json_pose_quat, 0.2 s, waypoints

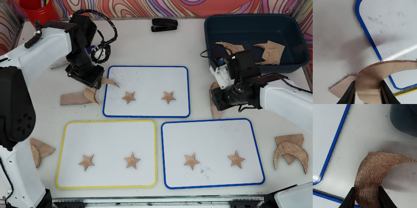R 340 -204 54, 38 13 -91, 36 -93 1, 36. L 398 213 56, 4 -1 -100, -49 -87 -1, 37. Camera -11 -3 718, 45 0 -89, -1 -100 -1
{"right": {"position": [0.340, -0.204, 0.054], "rotation": [0.032, -0.962, -0.180, -0.204], "gripper": 0.036}, "left": {"position": [0.398, 0.213, 0.056], "rotation": [0.002, -0.967, 0.255, -0.019], "gripper": 0.037}}

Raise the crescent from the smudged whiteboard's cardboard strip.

{"right": {"gripper": 0.026}, "left": {"position": [0.408, 0.181, 0.075], "rotation": [0.007, -0.931, 0.363, -0.027], "gripper": 0.026}}
